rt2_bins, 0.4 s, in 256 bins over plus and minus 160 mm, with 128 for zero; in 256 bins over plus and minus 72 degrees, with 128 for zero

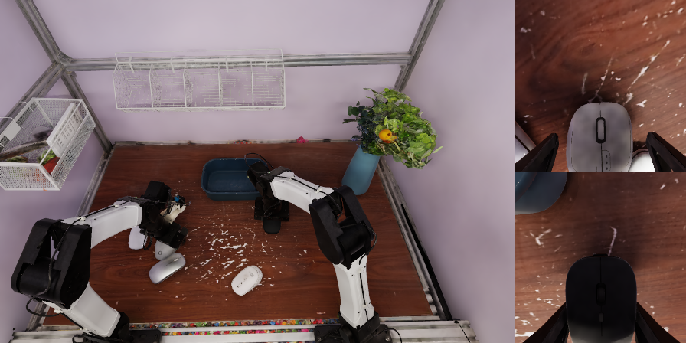R 358 -109 49, 13 -4 -99, -10 -99 3, 57. L 302 224 35, 17 -9 -98, -42 -91 1, 88. Camera -127 -50 886, 63 -1 -77, -2 -100 0

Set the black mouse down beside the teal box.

0 111 152 96 128 128 135 208 128 128 128 128 128 128 0
